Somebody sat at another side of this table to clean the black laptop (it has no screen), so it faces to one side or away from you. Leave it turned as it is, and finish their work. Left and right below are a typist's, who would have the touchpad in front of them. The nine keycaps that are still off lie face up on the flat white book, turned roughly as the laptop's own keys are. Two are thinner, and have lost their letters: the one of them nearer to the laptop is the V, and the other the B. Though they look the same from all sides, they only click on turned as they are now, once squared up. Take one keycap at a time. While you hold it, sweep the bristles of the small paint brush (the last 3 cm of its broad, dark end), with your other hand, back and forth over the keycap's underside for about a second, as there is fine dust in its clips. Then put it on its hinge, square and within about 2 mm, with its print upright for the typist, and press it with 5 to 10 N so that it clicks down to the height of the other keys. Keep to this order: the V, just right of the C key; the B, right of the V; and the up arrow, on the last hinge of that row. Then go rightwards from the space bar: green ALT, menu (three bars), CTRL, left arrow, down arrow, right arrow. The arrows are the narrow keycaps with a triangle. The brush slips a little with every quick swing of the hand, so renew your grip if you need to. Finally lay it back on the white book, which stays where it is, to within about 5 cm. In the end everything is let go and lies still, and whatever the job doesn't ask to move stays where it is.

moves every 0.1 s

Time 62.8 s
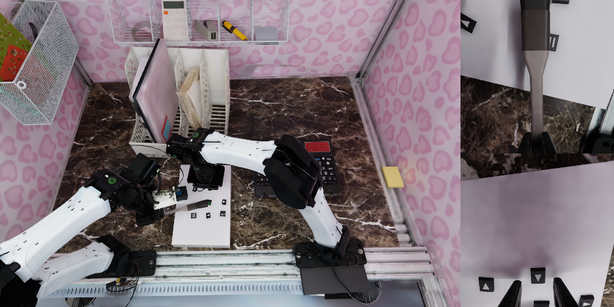C560 R478705337501600499599499487029 L445699313525597504524498403009

R502509500
R501510500
R502510499
R502508499
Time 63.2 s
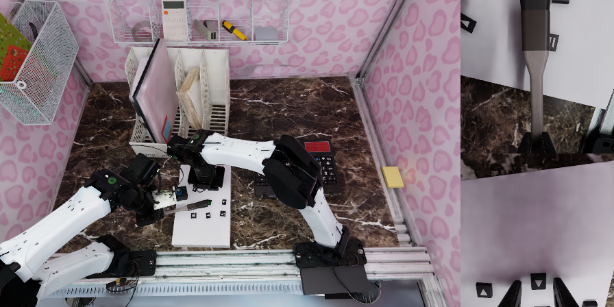C560 R477706337500600499599500487029 L445699313525597504524498403009

R502507500
R502506500
R502506499
R503506499
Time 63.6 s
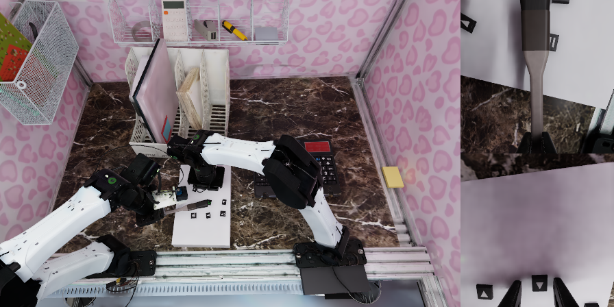C560 R477707337500600499599500487029 L445699313525597504524498403009

R503505499
R502504500
R502503500
R501503500
R502503500
R502503500
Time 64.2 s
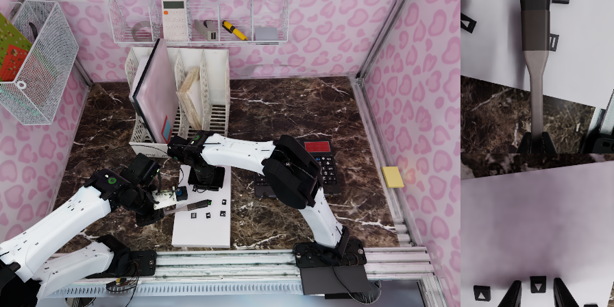C560 R478707337500600499599500488029 L445699313525597504524498403009

R501503500
R501503499
R501503499
R501503499
R501503500
R501503500
R501503500500500499479
R501503499500500499479
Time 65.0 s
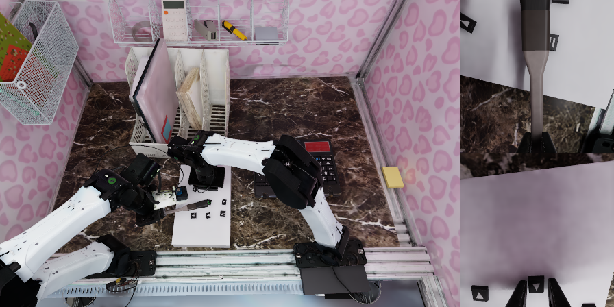C560 R478707337501600499599499488016 L445699313525597504524498403009

R500503499500500500488
R500502500
R500502500
R500502500
R500487500500500500505
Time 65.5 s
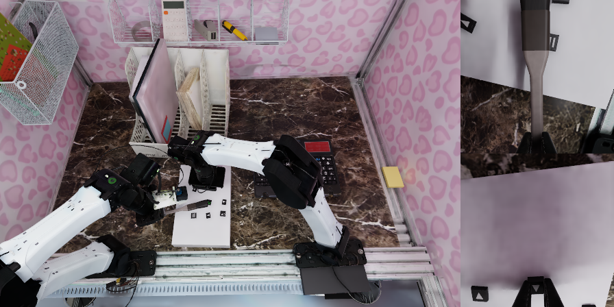C560 R478707337501600499599499488012 L445699313525597504524498403009

R500472500
R500469500
R498464500500496506500
R499463499500491512500
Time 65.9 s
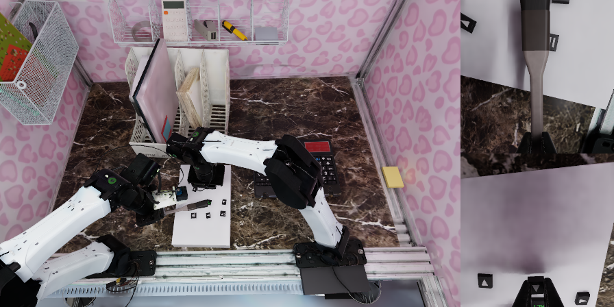C560 R478704337501600498600499491012 L445699313525597504524498403009

R500460496499488517500
R499454495500486522500
R497455494501485524500
R497460490501485525500
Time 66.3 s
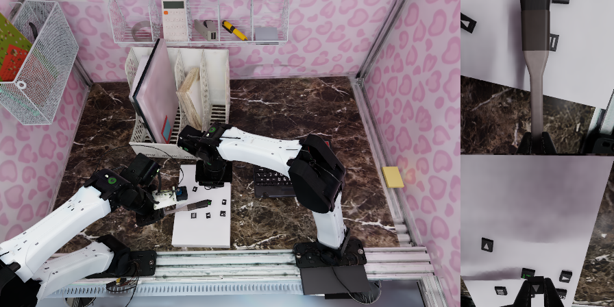C560 R482696334487599495599513502012 L445699313525597504524498403009

R498466486501484525500 L507500507
R499470485501484525500 L514500514500500499491
R497474487501485524500 L518500519
R493476491502488522500 L520499520502500497491
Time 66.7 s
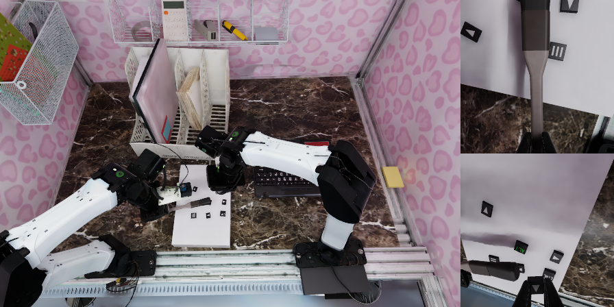C560 R486693328472595489595529514012 L447699316524597502524496403009

R491478494502490519500 L518497517503499497491
R489482498503493515500 L513493512503499497491
R488484501503496512500 L508490507
R489486503503498510500 L505489504
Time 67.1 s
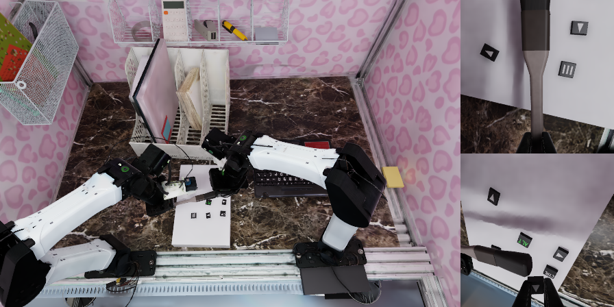C560 R486694327466593486591537520012 L451698320526596505525498403009

R490487503503499509500 L503489501
R491488503503499508500 L501490498
R491488503503499508500 L501490498
R491486504503499508500 L501491498
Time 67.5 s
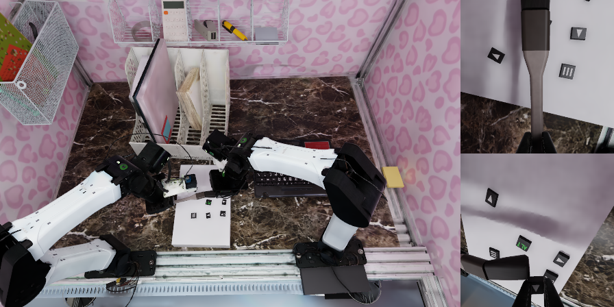C560 R486696327464592486590538520012 L451695321526596505525498403009

R491485504503499507500 L501493498
R492484504503500506500 L500495498
R492484504502500506500 L501496498
R493484503502500506500 L501496498
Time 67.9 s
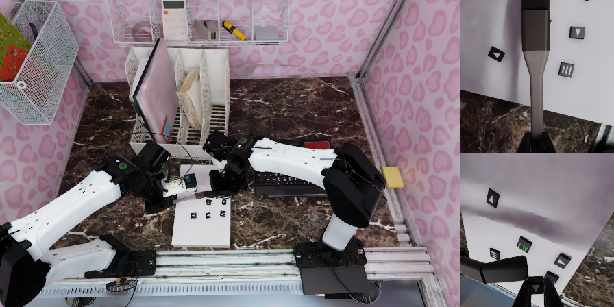C560 R485696327464592486590538521012 L451695320526596505525498403009

R493484503502500506500 L502496499
R493484504503500506500 L502496499
R493486504503500505500 L502496500
R494490503502500504500 L502497500
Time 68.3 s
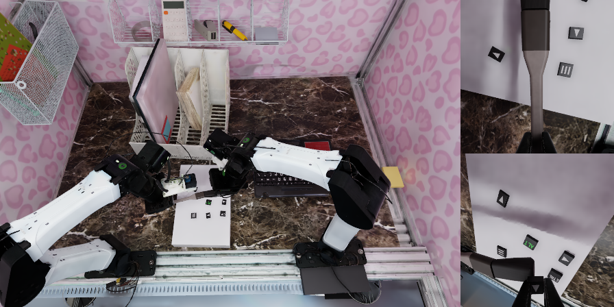C560 R485694327461591488589541521012 L451694320526596505525498403009

R495494502 L501498499
R496496502
R497497501
R498498501
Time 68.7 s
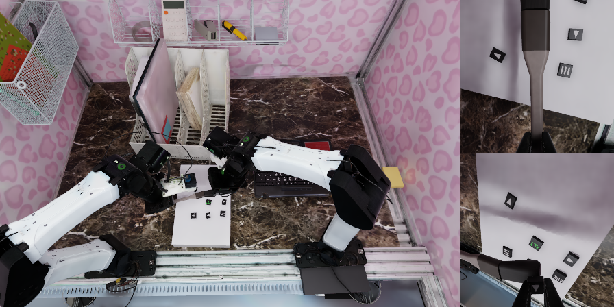C560 R484693327459590488588543522012 L451694320526596505525499403009

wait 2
L499502504
L497503508
L499503502
L502503494
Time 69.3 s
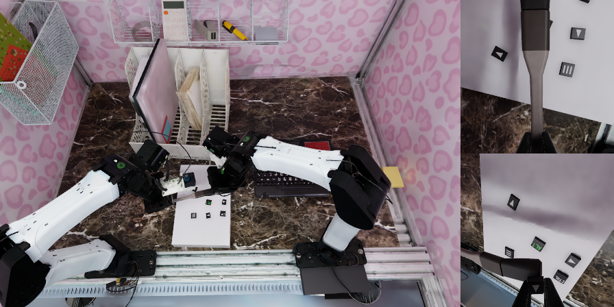C560 R483692328458590489587543522012 L451694321527596505526498403009

R502501499 L505503487
R502501499 L505503482
R502501499 L499505492
L494507504498499502491
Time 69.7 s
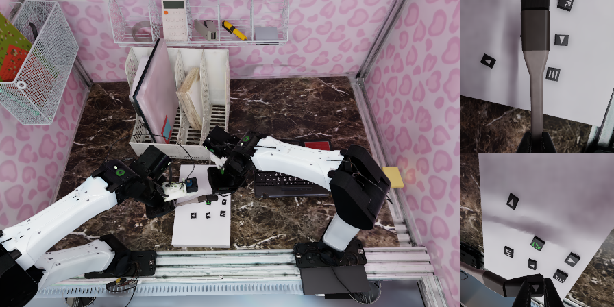C560 R483692328458590488588543522012 L453693317528596506523499403009

L492508514498498502491
R502501499 L492507519
R502501499 L498503509
R502501499 L503501498
